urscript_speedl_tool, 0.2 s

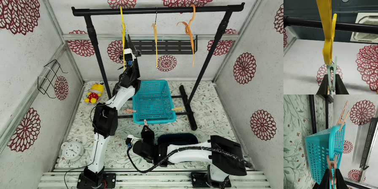R 20 736 360, -14 29 95, -5 -96 29, 11. L -68 335 615, -17 -88 44, 99 -15 8, 12. Camera 895, 0 77 64, 100 0 0

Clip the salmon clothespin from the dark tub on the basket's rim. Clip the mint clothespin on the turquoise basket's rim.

speedl(in_tool([-0.013, 0.001, 0.015, 0.04, -0.06, 0.01]), a=5) # right
rq_move(232) # right
speedl(in_tool([0.000, 0.000, 0.000, 0.00, 0.00, 0.00]), a=5) # left
rq_move(233) # left
